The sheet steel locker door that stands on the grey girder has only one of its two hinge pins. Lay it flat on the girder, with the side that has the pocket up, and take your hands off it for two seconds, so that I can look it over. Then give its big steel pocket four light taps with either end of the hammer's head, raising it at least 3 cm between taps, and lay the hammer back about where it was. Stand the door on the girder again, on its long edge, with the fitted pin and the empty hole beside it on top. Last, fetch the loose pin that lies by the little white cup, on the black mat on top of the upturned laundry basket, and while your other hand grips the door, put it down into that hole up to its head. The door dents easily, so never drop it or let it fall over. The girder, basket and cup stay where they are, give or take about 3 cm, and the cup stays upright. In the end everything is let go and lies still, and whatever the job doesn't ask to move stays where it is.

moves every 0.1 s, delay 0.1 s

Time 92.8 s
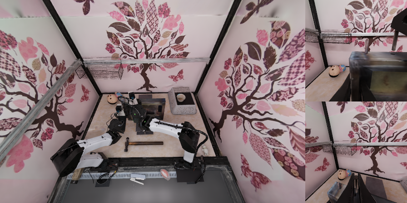C549 R461630372468487594595498533010 L444650376501481598600504500018

hold
hold
R500500500
R499500499
R499500498
R498500498
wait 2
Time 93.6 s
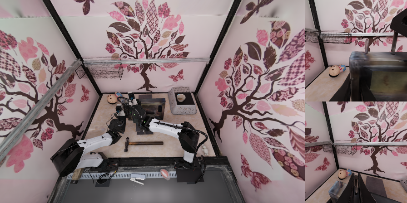C549 R460630372467488594594498533010 L444650376501481598600504500018

hold
R501498500
R501498500
R501498500
R501498500
R501498500
R501498500
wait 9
R500500500
R501501500
R500503500500499499492
R500506500
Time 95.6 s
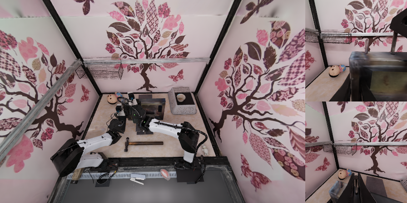C549 R460630371467487594595498533010 L444650376501481598600504500018

R500507500499499498492
R500508500
R500506500
R499507500499500498492
